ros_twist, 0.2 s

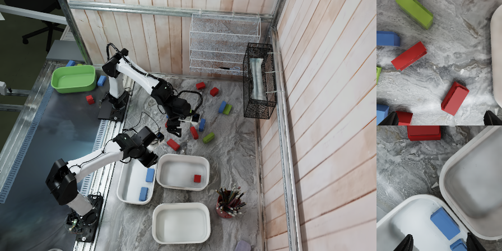R 247 -47 139, 23 22 -95, 76 -65 3, 55. L 369 124 129, 31 -12 -94, -13 -99 9, 87. Camera 451 -510 1233, -4 51 -86, 100 8 0

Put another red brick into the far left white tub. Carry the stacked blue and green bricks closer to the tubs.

right_twist: {linear: {x: 0.023, y: 0.142, z: 0.001}, angular: {x: 0.11, y: -0.03, z: 0.22}}
right_gripper: {position: 0.056}
left_twist: {linear: {x: 0.085, y: 0.116, z: -0.001}, angular: {x: 0.05, y: -0.16, z: -0.06}}
left_gripper: {position: 0.088}
